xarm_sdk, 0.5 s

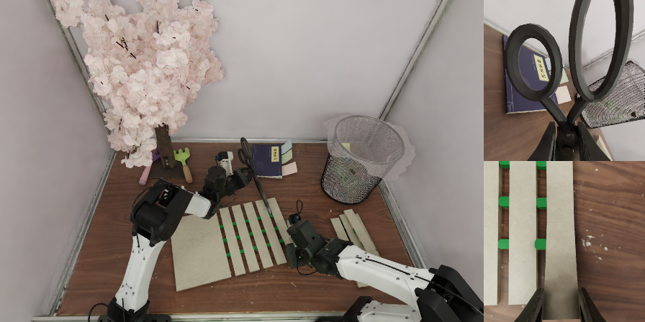R 219 -165 39, 46 12 -88, 26 -97 1, 32. L 499 -25 101, 69 -71 -14, -32 -47 82, 22. Camera -148 24 888, 66 -1 -75, 0 -100 2
right.set_servo_cartesian([218.9, -165.2, 39.1, 179.5, -28.6, 15.3])
right.set_gripper_position(300)
left.set_servo_cartesian([498.6, -24.7, 101.0, 99.7, -33.7, 38.4])
left.set_gripper_position(208)

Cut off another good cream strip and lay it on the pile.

right.set_servo_cartesian([221.7, -161.3, 46.6, 180.2, -28.8, 15.1])
right.set_gripper_position(0)
left.set_servo_cartesian([466.7, -58.1, 102.1, 99.6, -34.2, 28.5])
left.set_gripper_position(0)
